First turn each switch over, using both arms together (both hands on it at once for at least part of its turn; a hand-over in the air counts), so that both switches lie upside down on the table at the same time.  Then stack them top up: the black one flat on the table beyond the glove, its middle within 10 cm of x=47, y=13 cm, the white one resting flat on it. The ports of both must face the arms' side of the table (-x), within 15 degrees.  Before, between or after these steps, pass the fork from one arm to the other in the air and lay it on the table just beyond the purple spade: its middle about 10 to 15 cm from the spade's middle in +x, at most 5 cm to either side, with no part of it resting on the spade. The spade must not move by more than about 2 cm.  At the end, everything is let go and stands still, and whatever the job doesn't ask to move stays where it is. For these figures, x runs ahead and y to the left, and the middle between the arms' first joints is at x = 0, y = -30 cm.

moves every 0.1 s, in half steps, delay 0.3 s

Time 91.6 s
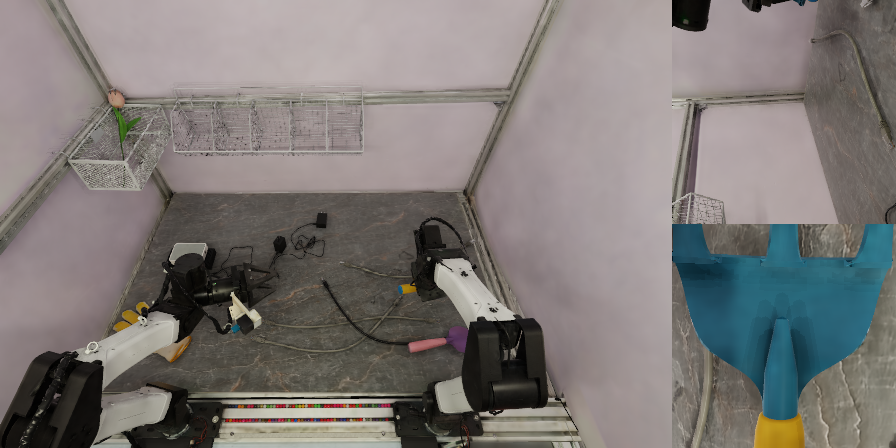C551 R564701361521595522519518403020 L460671351594517529484598493058

R527536483481504486490
R520538483484504489490
R515542479483504492490
R513544473484504494490
R513542468482504495490
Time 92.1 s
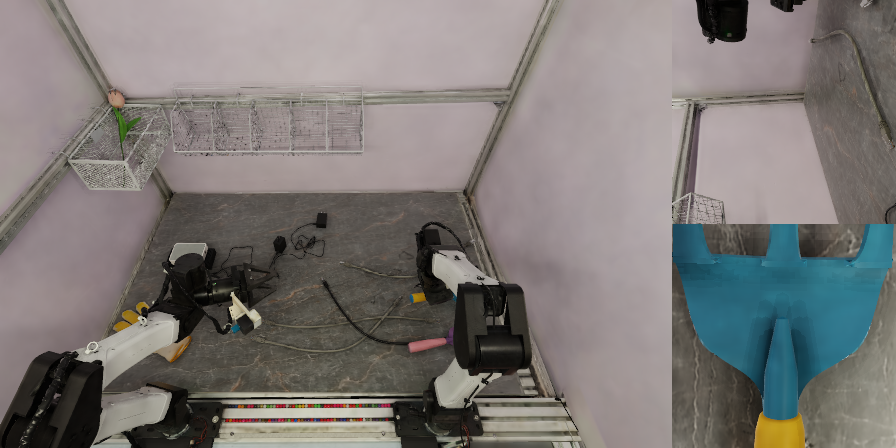C551 R570709361530595512518507402020 L460671351594517529484598493058

R512538466482504495490
R511532469482504495490
R510528468481504493490
R512524466480504494528
R511524465480504494528
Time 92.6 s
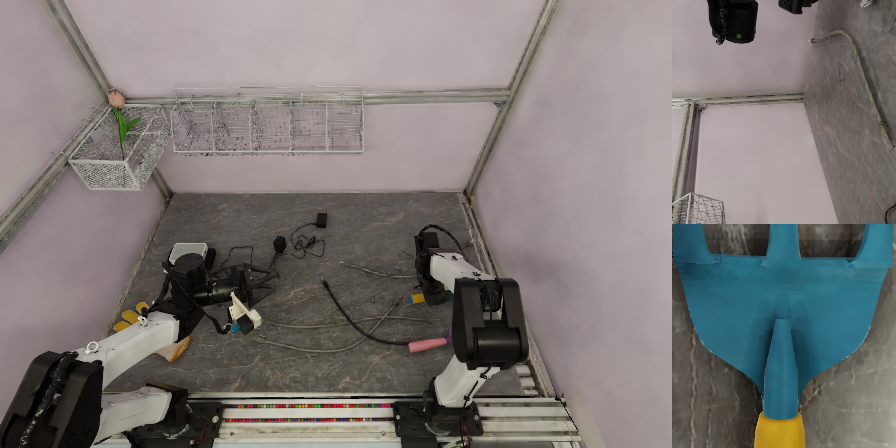C551 R571713361531594513517508402020 L460671351594517529484598493058

R511522465480504494522
R511522465480504494500
R509520466481502496500
R506512472486502497500
R504482483492502498500
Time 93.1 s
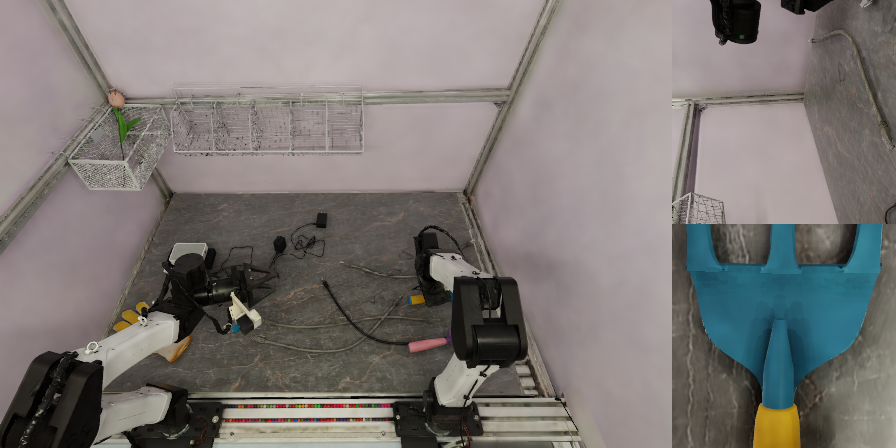C551 R571714360532594510517505402046 L460671351594517529484598493058

R502458492
R500420500
R500384512
R501358513510502501500
R499352503507502500500
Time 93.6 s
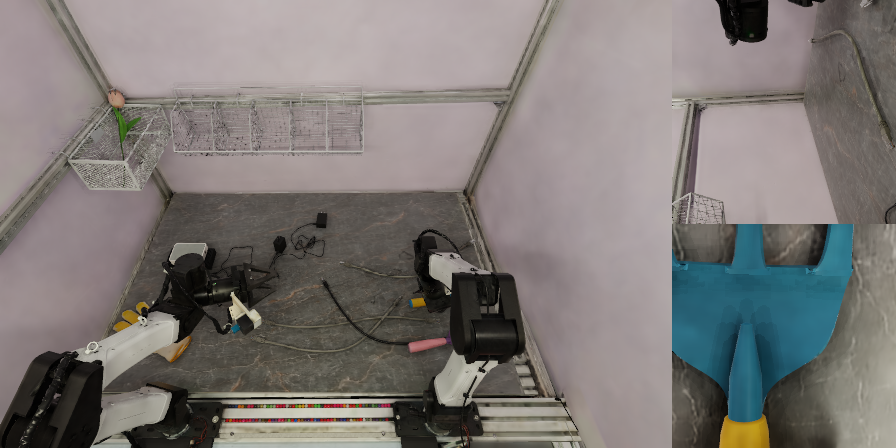C551 R572713356534594501517495402046 L460671351594517529484598493058

R499374491
R499398484
R498436482
R498460485
R497472492
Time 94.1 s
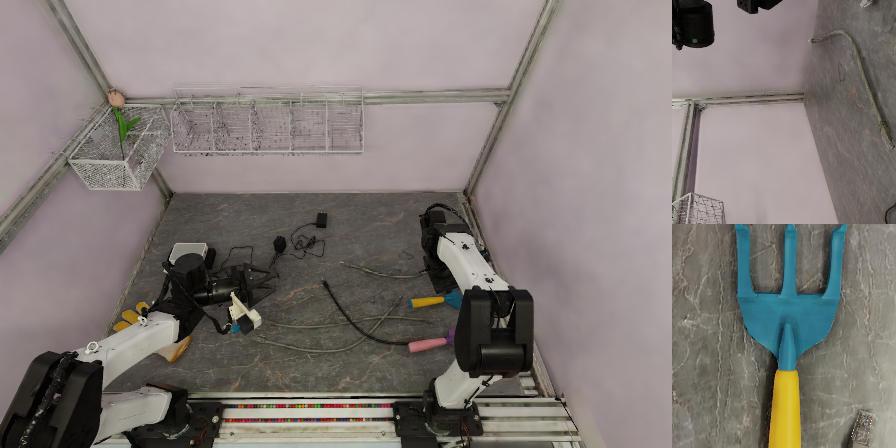C551 R572690360534594505517499401046 L460671351594517529484598493058

R497474499508500502500
R497474507510500501500
R498474508511500502500
R498478508508500502500
R498486508507500500500
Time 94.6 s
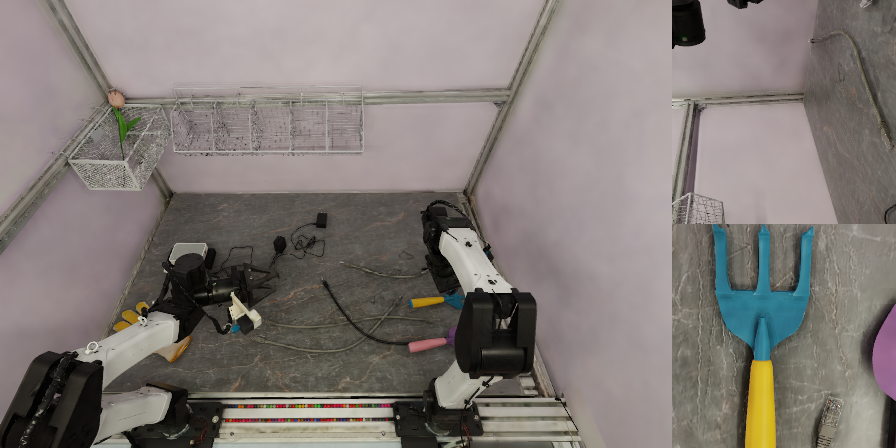C551 R572688357534594501517495402046 L460671351594517529484598493058

R498494504
hold
hold
hold
hold
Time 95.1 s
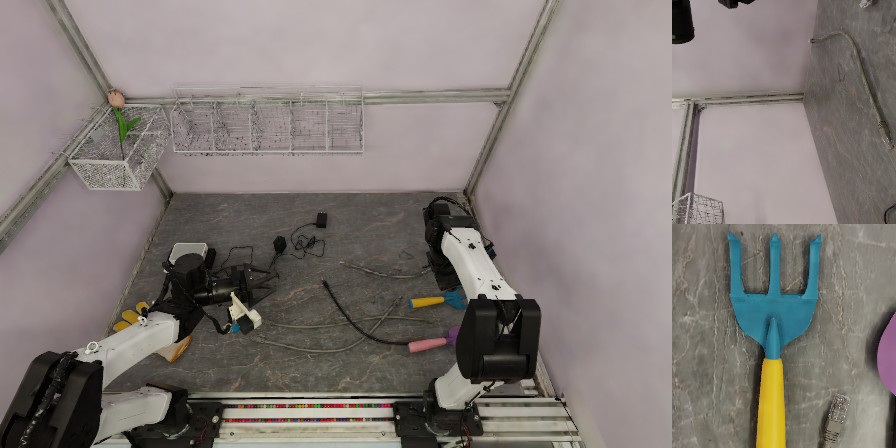C551 R572685358534594505517499401046 L460671351594517529484598493058

hold
hold
hold
hold
hold
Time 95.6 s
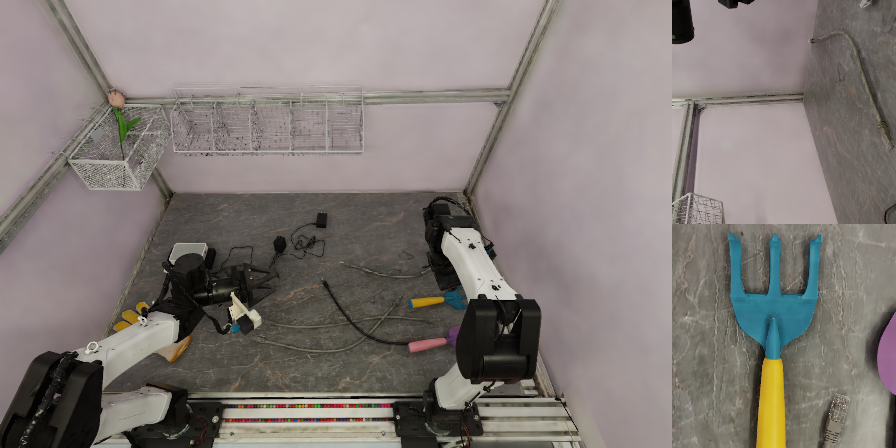C551 R572685358534594505517499401046 L460671351594517529484598493058

hold
hold
hold
hold
hold
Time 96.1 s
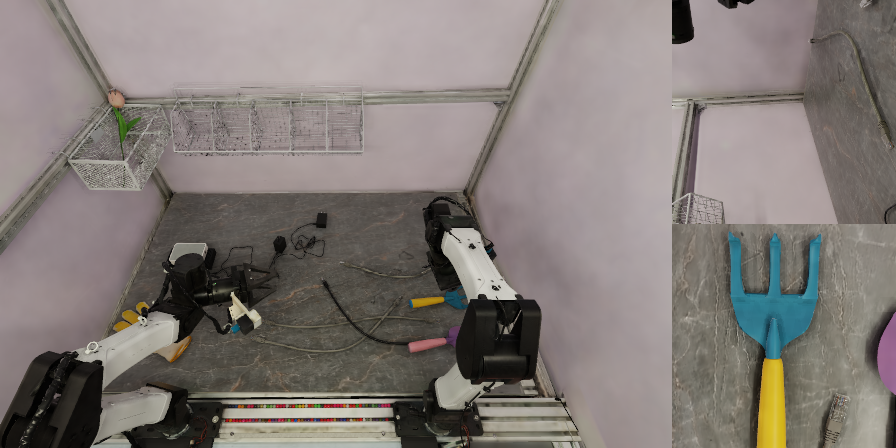C551 R572685358534594505516499401046 L460671351594517529484598493058

done
